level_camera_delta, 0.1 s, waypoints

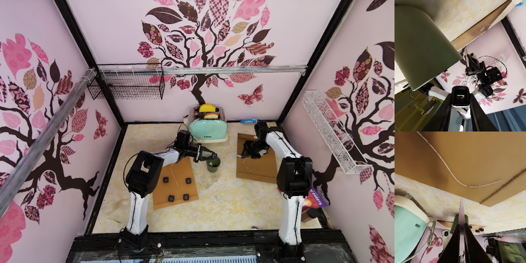R 261 816 513, -45 89 5, 18 15 -97, 9. L 75 773 490, 97 25 -6, 20 -55 81, 30. Camera 907, 0 76 65, 100 0 0

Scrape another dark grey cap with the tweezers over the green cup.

R524498503512494467491 L498509495474512497490
